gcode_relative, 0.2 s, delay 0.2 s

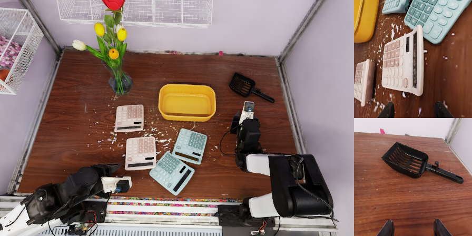R 378 -321 72, 90 -21 -38, -17 -98 14, 46. L 129 157 83, 52 -53 -67, -82 -10 -56, 46. Camera -19 -35 840, 44 -1 -90, 2 -100 2

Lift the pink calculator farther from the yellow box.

T1 G91 G1 X0.0 Y0.0 Z0.0 A0.0 B0.0 C0.0 S46.2
T2 G91 G1 X-0.1 Y-0.6 Z-0.3 A-0.1 B0.0 C0.0 S46.4
